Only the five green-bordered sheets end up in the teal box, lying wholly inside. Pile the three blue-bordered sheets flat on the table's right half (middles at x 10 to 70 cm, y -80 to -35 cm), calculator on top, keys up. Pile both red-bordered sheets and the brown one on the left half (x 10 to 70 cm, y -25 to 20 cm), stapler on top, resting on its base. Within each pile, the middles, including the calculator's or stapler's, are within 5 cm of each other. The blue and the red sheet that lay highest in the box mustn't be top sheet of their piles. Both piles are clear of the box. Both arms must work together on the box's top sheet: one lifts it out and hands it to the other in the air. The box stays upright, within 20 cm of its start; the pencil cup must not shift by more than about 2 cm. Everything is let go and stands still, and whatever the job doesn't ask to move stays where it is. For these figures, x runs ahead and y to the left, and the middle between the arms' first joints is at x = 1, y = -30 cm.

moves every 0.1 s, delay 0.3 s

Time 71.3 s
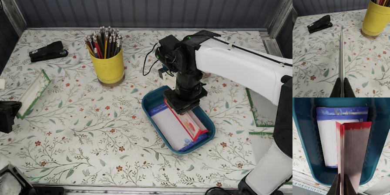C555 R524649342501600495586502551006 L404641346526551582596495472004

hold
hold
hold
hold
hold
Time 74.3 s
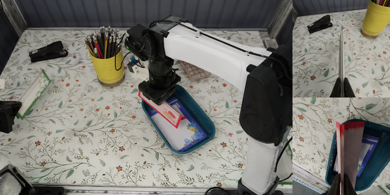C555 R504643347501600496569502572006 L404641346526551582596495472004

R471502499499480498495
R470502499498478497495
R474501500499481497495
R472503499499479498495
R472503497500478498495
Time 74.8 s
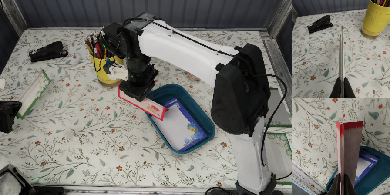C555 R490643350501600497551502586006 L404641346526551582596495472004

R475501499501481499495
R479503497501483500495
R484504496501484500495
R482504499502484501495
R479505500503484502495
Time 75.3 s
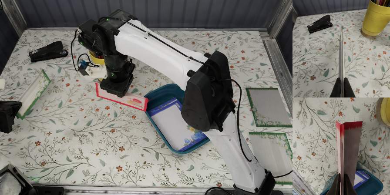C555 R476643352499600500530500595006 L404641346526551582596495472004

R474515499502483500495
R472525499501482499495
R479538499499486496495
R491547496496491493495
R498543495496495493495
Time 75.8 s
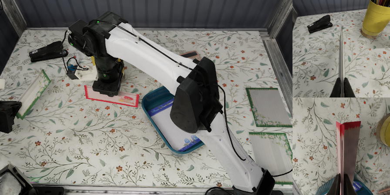C555 R467644354495600504513497599006 L404641346526551582596495472004

R498543496496497494495
R498546497496497493495
R498537497496497494495
R499531497497498496495
R499520497
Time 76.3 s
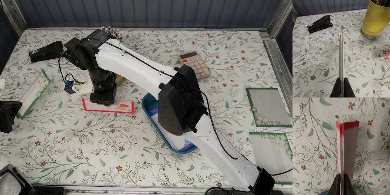C555 R464659353501600500505500600006 L404641346526551582596495472004

R498510497
R499504497
R497496498501498502540
R499496497500498501540
R499494497500498501540
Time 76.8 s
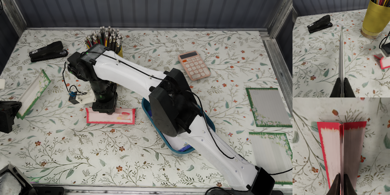C555 R464671353506600496504504600006 L404641346526551582596495472004

R499493497500498501522
R499493497500499501516
R499493497500499501505
R499493497
R499493498
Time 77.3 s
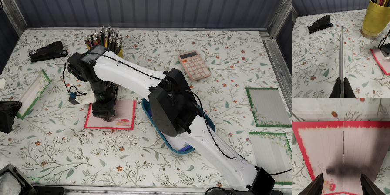C555 R463672353506600497503503600063 L404641346526551582596495472004

R499495499
R500492500500500500521
R501489500500500499522
R500468500502500502514
R501455499503500504500
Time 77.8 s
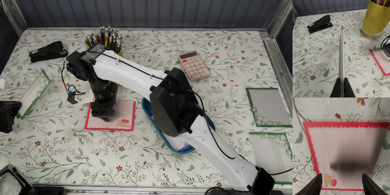C555 R463669353505600497502503600070 L404641346526551582596495472004

R504468497
R504478498
R503490499
R503499499
R502502500
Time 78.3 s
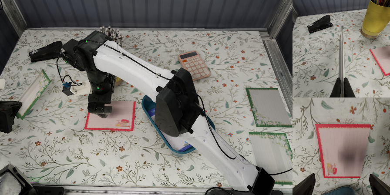C555 R462657353500600500502500600088 L404641346526551582596495472004

R501504500
R501503500
R501503500
R500503501
R500503501
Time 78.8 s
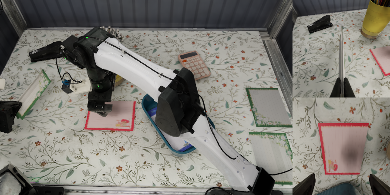C555 R463655353500600500502500600088 L404641346526551582596495472004

R500503501
R499503501
R500503501
R514502499500508499500
R529503496499515499500
R541498496500521500500
R536484503505525506500
R533481510507527508500
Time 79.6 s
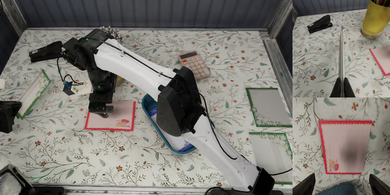C555 R466658350504600497504503600088 L404641346526551582596495472004

R534487508506528506500
R536493505504527504500
R539496502503527503500
R540495501503527502500
R541494501504528503500
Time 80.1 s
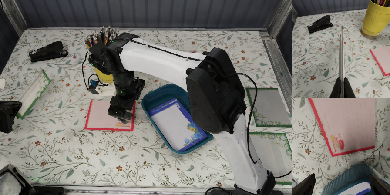C555 R484657347504600495531503595088 L404641346526551582596495472004

R540494501504527502500
R541495500503527502500
R538495501503526502500
R535496501503523501500
R529497501503520501500
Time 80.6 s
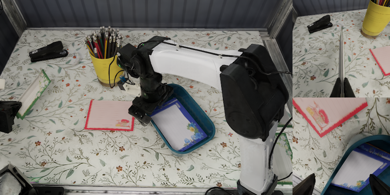C555 R502657344504600493559503581088 L404641346526551582596495472004

R518497502502513501500
R515498501502511501500
R514498501502510501500
R516498500502510500500
R514497501502509500500
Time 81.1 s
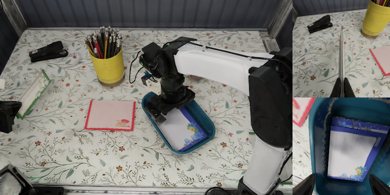C555 R515656344502600493577503564088 L404641346526551582596495472004

R513497501502508500500
R513498500501508500500
R513498499501507500500
R513498500501507500500
R510498500502506500500
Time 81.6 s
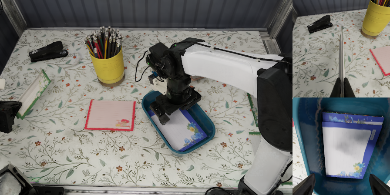C555 R519656343502600493582502558088 L404641346526551582596495472004

R507498500502504500500
R504498501502503500500
R504498501502503500500
R504498501501503500500
R504498501501503501500
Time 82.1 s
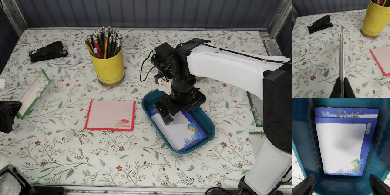C555 R522656343502600493584502554088 L404641346526551582596495472004

R503498501
R502499501
hold
hold
hold
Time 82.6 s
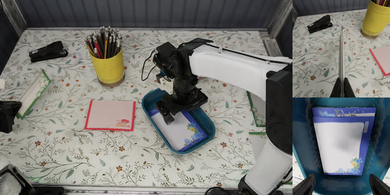C555 R523655343501600494586502552088 L404641346526551582596495472004

hold
R501516499
R502528499500499500500
R502528499
R499526503
R496524505
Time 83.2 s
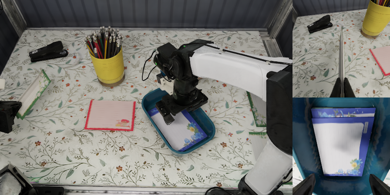C555 R523658343501600494586502551088 L404641346526551582596495472004

R497525503
R498524502
R498521503
R499517502
R499514502
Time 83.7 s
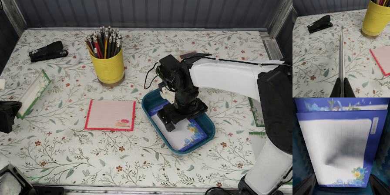C555 R524666342500600495586503551088 L404641346526551582596495472004

R500513501
R500513500499498498500
R501513499498498498500
R502514498497498497500
R503514497497498497500
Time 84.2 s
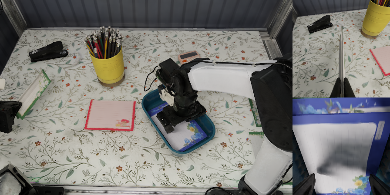C555 R524669342499600496586503551088 L404641346526551582596495472004

R503513496497497497500
R503510497497498497500
R502509498498498498500
R502509498498498498500
R502508498498498498500
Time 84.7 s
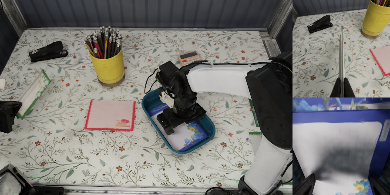C555 R524672342500600495586503551088 L404641346526551582596495472004

R502508498498498498500
R502508498498498498500
R502507498498498498500
R502506498498499498500
R502506498498499498500
R502506498
R502506498
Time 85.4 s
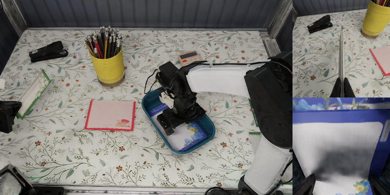C555 R524672342500600495586503551088 L404641346526551582596495472004

R502506498
R502506498
R502506498
R502506498
R502505498
R502506498
R498505504501499500500
R494505510504500503500
R488503518506500504500
R484502525508500505500
R483502526507500504500
R484503524505500503500
R487503519503500502488
R490504516502500502488
R492504513502500501478
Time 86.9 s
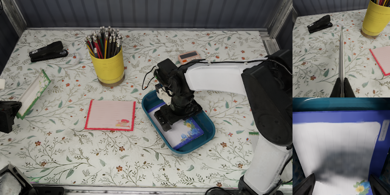C555 R521672347497600499585503552088 L404641346526551582596495472004

R493505511501500501484
R499507502498500499476
R505510492494500497484
R509510487493500495477
R512510482491500494484
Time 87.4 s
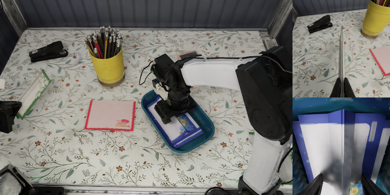C555 R519671351497600501585502552059 L404641346526551582596495472004

R511509483491500494476
R510508484492500495483
R509507485492500495479
R509507485493500496488
R508507485493500496489
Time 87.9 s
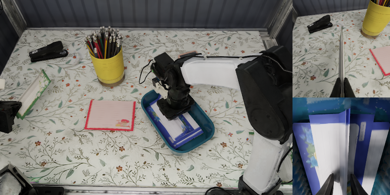C555 R519671351497600501585502552018 L404641346526551582596495472004

R509507486493500495494
R509507486493500495495
R509506486493500495495
R509484488494500496495
R508463489494500496495
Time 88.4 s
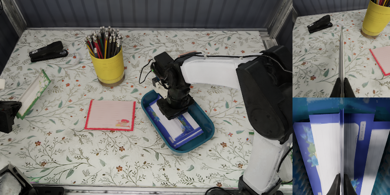C555 R518670351497600500585503552005 L404641346526551582596495472004

R506440491495500496495
R502423496
R503437495
R507460490
R509482487497500498495
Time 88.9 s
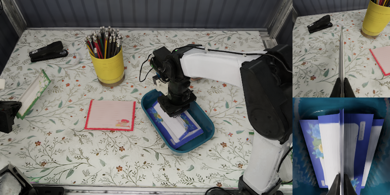C555 R519662350501600495585502552005 L404641346526551582596495472004

R506490491
R503490495
R501490497
R500490499
R499490500
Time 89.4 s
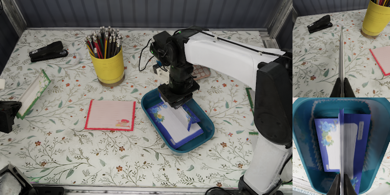C555 R520652349502600493585502552005 L404641346526551582596495472004

R498492501502500502495
R498495502
R498498501
hold
hold
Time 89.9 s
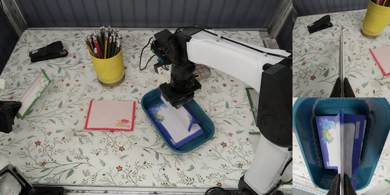C555 R521650348501600494585502552005 L404641346526551582596495472004

hold
hold
hold
hold
hold
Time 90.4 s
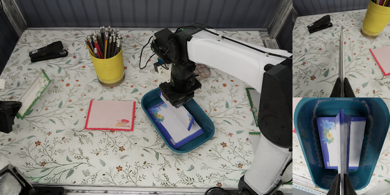C555 R521649348501600494585502552005 L404641346526551582596495472004

hold
hold
hold
hold
hold
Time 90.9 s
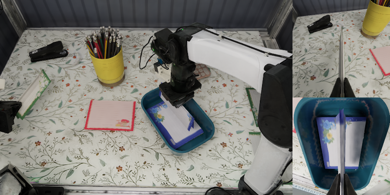C555 R521649348501600494585502552005 L404641346526551582596495472004

R510489513500501500495
R520477525
R528479533500502500495
R536493533498502498495
R536507526495500496495
R526511517494498496495
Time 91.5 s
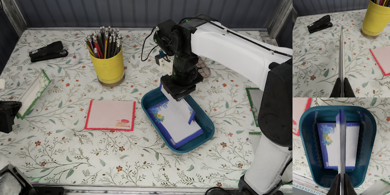C555 R522643354498600498586502551005 L404641346526551582596495472004

R524508520495498498495
R525506523497498498495
R530505529497499499495
R526507522497500498495
R525508522496499498495
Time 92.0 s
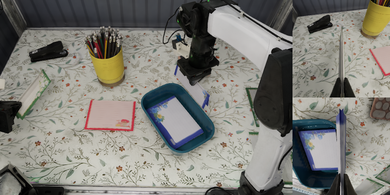C555 R534642366499600497588502548005 L404641346526551582596495472004

R526508523496499498495
R529508529496499499495
R526509521496500499495
R527510519496500499495
R526510520497500499495
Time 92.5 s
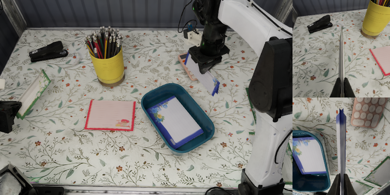C555 R544641377500600498589501546005 L404641346526551582596495472004

R528510527499500500495
R523511520
R526512521499500500495
R526511523501500500495
R528511530503500500495
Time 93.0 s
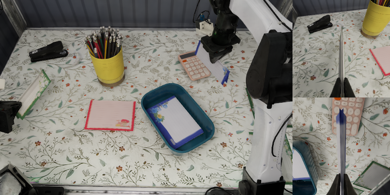C555 R554642389500600500590500544005 L404641346526551582596495472004

R522512522
R524512525503500500495
R526512527504500500495
R529512534505501500495
R523512527504501500495
